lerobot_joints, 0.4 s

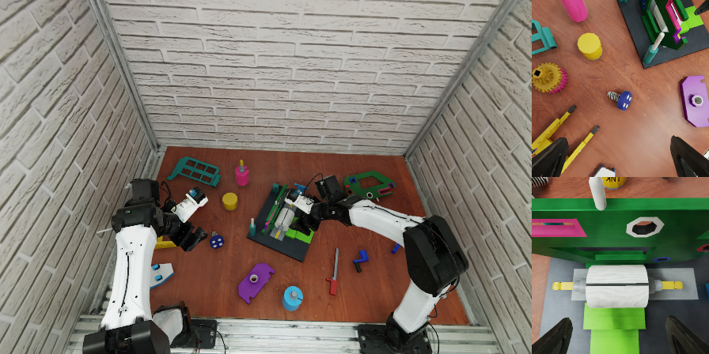R joints 29 104 66 -18 -22 -32, 354 -36 86, 25 57 -78, 92 -39 1, 85. L joints 15 65 59 -64 29 51, 249 285 200, 42 -39 -82, -67 -74 1, 93. Camera -111 93 905, 61 -2 -79, 2 -100 4
{"right_j1.pos": 29.2, "right_j2.pos": 103.9, "right_j3.pos": 65.8, "right_j4.pos": -18.4, "right_j5.pos": -22.0, "right_j6.pos": -31.8, "right_grip.pos": 91, "left_j1.pos": 14.6, "left_j2.pos": 64.6, "left_j3.pos": 59.4, "left_j4.pos": -63.9, "left_j5.pos": 28.5, "left_j6.pos": 51.2, "left_grip.pos": 100}

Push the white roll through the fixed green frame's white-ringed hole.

{"right_j1.pos": 31.6, "right_j2.pos": 110.6, "right_j3.pos": 68.3, "right_j4.pos": -14.6, "right_j5.pos": -20.9, "right_j6.pos": -29.7, "right_grip.pos": 91, "left_j1.pos": 14.6, "left_j2.pos": 64.6, "left_j3.pos": 59.4, "left_j4.pos": -63.9, "left_j5.pos": 28.5, "left_j6.pos": 51.2, "left_grip.pos": 100}
